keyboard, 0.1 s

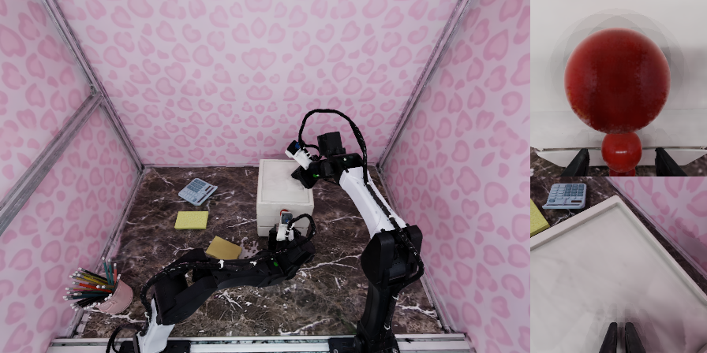R 106 658 569, -55 70 45, 60 -4 80, 8. L 66 781 428, 3 38 92, 100 2 -4, 52. Camera 896, 0 76 65, 100 0 0

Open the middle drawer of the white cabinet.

R> x1 L> x4
